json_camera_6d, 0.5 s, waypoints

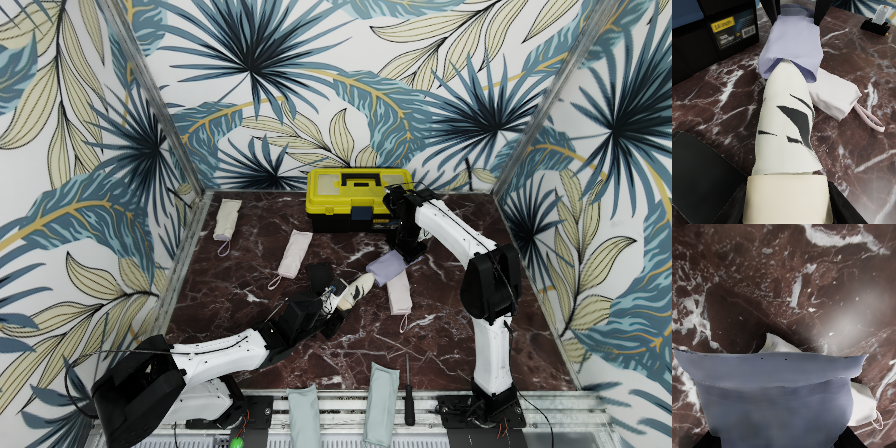R 197 99 920, 4 61 79, 59 63 -51, 54. L 12 216 824, 62 -14 77, 69 56 -45, 51. Camera 881, 1 -62 -78
{"right": {"position": [0.197, 0.099, 0.920], "rotation": [0.807, -0.486, 0.336, 0.590, 0.628, -0.507], "gripper": 0.054}, "left": {"position": [0.012, 0.216, 0.824], "rotation": [0.374, -0.815, -0.443, 0.692, 0.563, -0.451], "gripper": 0.051}}

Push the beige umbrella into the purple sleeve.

{"right": {"position": [0.164, 0.110, 0.911], "rotation": [0.749, -0.543, 0.380, 0.662, 0.584, -0.470], "gripper": 0.015}, "left": {"position": [0.012, 0.217, 0.824], "rotation": [0.378, -0.815, -0.439, 0.692, 0.564, -0.452], "gripper": 0.010}}
